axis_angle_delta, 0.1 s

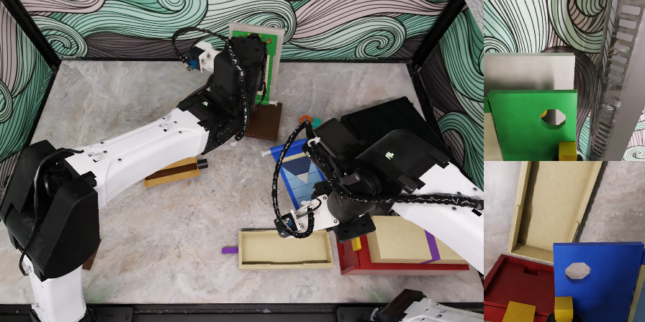R 177 -174 157, 2 2 -100, 95 31 2, 9. L 507 -35 288, 98 -17 -12, 12 1 99, 9. Camera 11 -5 708, 47 -1 -88, 0 -100 1

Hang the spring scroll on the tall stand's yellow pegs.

right position: 0.0 0.0 0.0; rotation: -0.52 0.85 0.02 0.1; gripper: 0.0
left position: 0.2 0.0 -1.2; rotation: 0.75 0.63 -0.22 2.1; gripper: 0.0
